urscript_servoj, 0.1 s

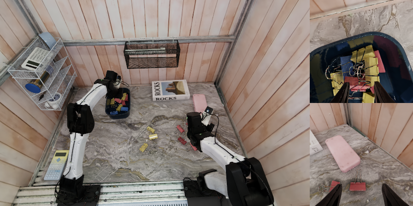R joints 12 66 27 0 45 28, 309 -358 134, 68 -57 -46, -64 -77 1, 62. L joints -13 143 131 -49 0 0, 587 167 73, 47 -11 -87, -23 -97 0, 36. Camera -142 -72 857, 64 -1 -77, -4 -100 -2
servoj([0.2149, 1.1501, 0.4729, 0.0079, 0.7940, 0.4911]) # right
rq_move(76) # right
servoj([-0.2254, 2.5026, 2.2907, -0.8497, 0.0028, 0.0009]) # left
rq_move(151) # left

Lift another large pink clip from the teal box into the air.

rq_move(77) # right
servoj([-0.2252, 2.5431, 2.3326, -0.8521, 0.0018, 0.0008]) # left
rq_move(149) # left
